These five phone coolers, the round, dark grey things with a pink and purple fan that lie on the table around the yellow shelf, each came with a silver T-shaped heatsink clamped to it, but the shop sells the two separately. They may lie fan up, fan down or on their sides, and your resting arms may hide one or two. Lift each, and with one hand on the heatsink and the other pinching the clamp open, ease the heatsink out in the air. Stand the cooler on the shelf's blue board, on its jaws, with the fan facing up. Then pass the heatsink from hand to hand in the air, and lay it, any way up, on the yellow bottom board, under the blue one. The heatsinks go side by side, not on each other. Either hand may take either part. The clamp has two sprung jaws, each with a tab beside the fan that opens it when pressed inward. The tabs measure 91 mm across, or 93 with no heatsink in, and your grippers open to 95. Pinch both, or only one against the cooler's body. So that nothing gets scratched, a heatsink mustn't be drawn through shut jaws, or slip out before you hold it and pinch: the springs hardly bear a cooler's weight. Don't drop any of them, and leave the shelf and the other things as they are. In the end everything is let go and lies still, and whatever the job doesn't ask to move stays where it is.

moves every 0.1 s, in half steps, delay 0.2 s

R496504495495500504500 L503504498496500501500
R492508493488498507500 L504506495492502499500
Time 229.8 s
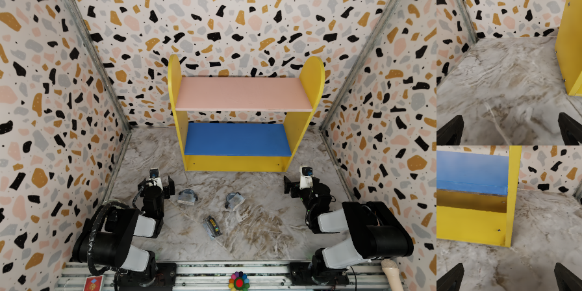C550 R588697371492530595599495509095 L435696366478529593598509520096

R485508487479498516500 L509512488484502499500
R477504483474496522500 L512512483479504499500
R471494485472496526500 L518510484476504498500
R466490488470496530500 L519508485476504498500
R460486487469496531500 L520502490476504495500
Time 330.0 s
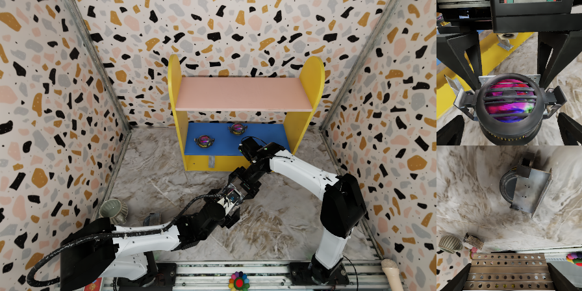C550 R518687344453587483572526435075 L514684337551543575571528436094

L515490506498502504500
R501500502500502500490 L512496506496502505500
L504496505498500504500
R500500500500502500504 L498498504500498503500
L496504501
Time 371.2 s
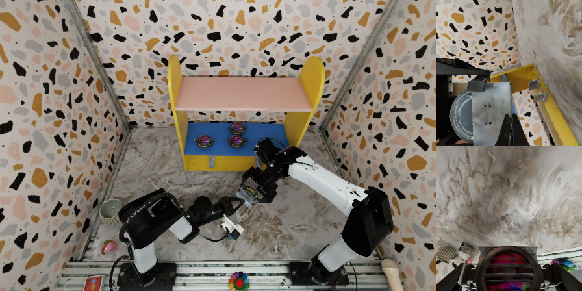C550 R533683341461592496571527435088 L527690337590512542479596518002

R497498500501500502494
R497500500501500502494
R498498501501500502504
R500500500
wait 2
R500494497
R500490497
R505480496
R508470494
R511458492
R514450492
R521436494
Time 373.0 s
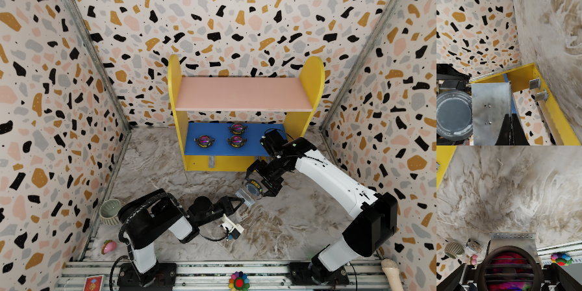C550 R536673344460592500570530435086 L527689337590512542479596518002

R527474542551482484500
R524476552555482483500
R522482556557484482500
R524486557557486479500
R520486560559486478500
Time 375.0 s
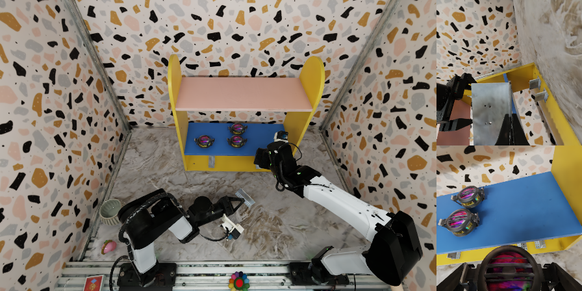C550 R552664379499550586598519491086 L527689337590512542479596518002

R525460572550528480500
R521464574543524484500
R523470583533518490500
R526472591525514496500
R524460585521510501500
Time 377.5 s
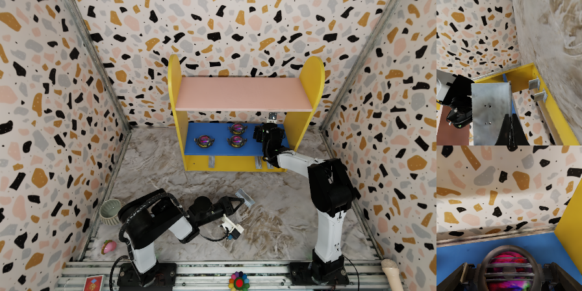C550 R561676425517530594598500482086 L527689337590512542479596518002

R504498515
R504498515
R504498515
R504498515
R504498515
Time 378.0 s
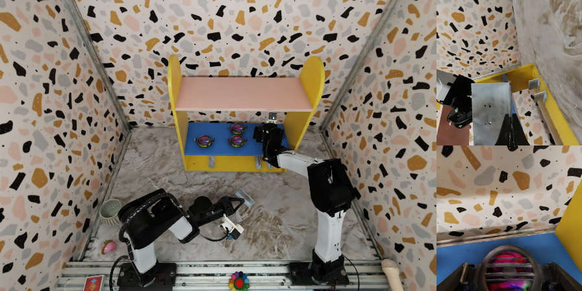C550 R561676426517530594598500482086 L527689337590512542479596518002

R504498512
R505498506
R502498503
hold
hold
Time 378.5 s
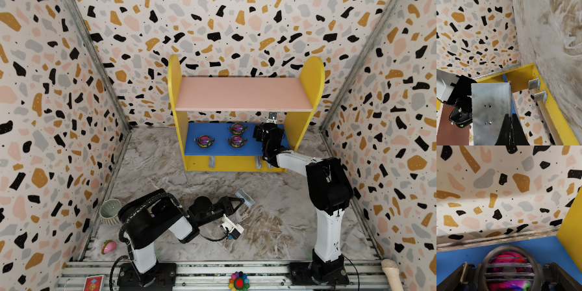C550 R562676427517528595598501482086 L527689337590512542479596518002

hold
hold
R502498499500500500514
R502498499498500501509
R502498499498500501507
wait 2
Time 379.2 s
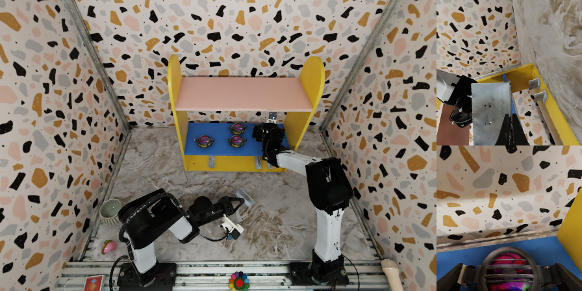C550 R562676428518528594598500482094 L527689337590512542479596518002

hold
R499496498
R498494497
R497484492
R498474487
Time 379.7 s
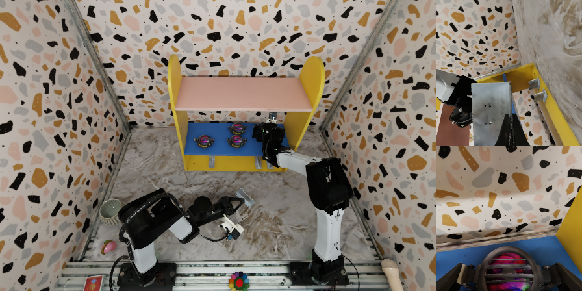C550 R562677428518528594598500482094 L527689337590512542479596518002

R495462474
R491448462
R488444434 L498498504
R486456412 L495496506500502500498
R484480417 L495496506
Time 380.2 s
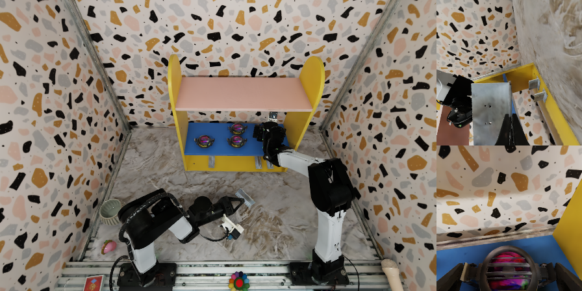C550 R562674426518529594598500481094 L527689337590512542479596518002

R483490418 L488490514499504498498
R487496414 L483484521496508498498
R491498416 L483482521498508497498
R488490411 L481474525496510495498
R488486408 L480468523497510492498
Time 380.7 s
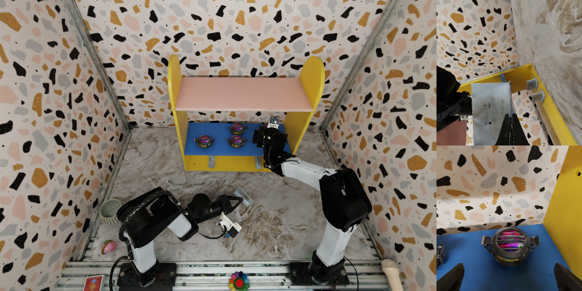C550 R559669411517529594598500483094 L526690339591513540479596516002

R492494413 L480464523497510492498
R486496412503496500500 L479462526496510491498
R482502411503490500500 L479462529494510492498
R485506424503490500500 L483468523494510492498
R474502427508478501460 L481466527494510492498
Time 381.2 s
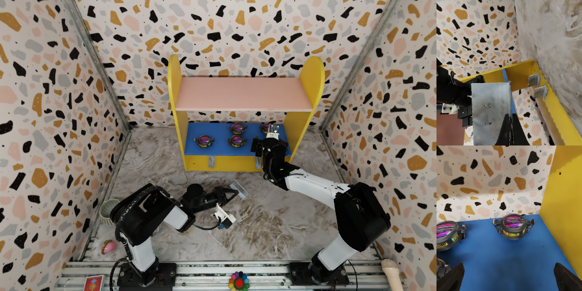C550 R555665396515527595599500485094 L521687346593512536482597515002

R467500427512466503460 L479468529491512492498
R459510416514456502464 L477466540490512490498
R448506412515450503484 L476468544488514491498
R453498435514458505492 L485482527488512494498
R454500432514458505500 L489494528484514495498
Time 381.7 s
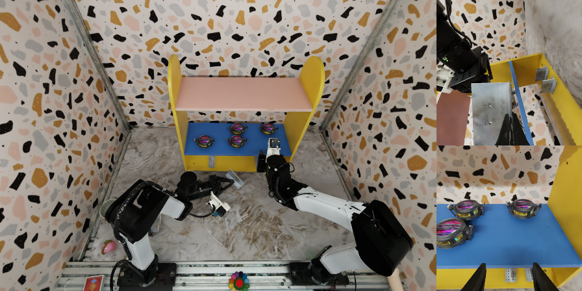C550 R551668381499525597600501500045 L517680354594507532488598515002

R453504428514454502500 L490500533482516496498
R459508433511460502500 L491500532482512496498
R458506429511458502500 L495498534484512495498
R456504426512456503500 L502502529484514495498
R461508432511462502500 L503506528484512495498
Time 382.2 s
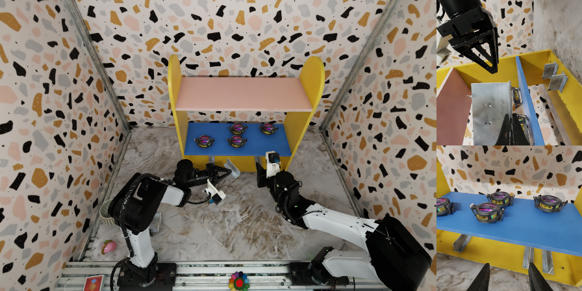C550 R545669369476521595597502524041 L515676363597503526494599512002

R462510436511462502500 L512512529484512495498
R463508445512466503500 L521514524484514495498
R472508453510472503500 L520510520489510496498
R474506472508480501500 L522510509490510497498
R477500490507486502500 L523508500492508496498
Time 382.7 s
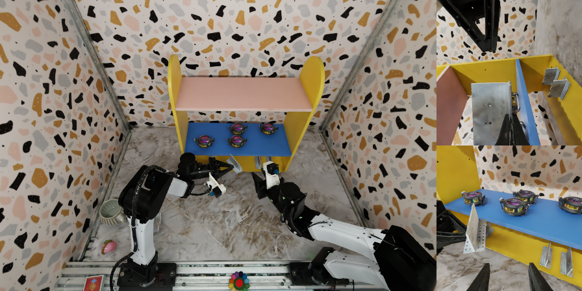C550 R539672359458517589590501543041 L518678369598501518497600506002

R479506496506490501500 L526510501493508498498
R480510500503490500500 L526514498492506499498
R483504501506492501500 L520510497493506498498
R484496505507494502500 L517508499494504499498
R482490506507494502500 L517510499494504499498
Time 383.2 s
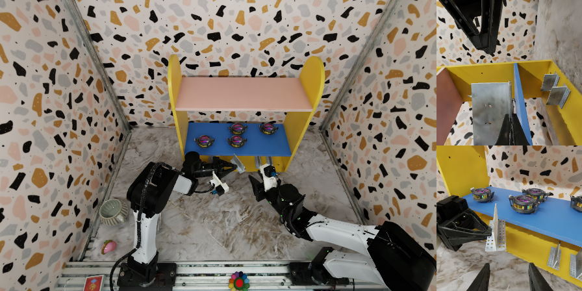C550 R536674359453517586588501548041 L522680370599501513499600503002

R484488509507496502500 L518510497494504499498
R485482507508496504500 L515508496494504499498
R488484504508496504500 L509506498494502499498
R490486500506496505500 L504502499
R492486499506496505500
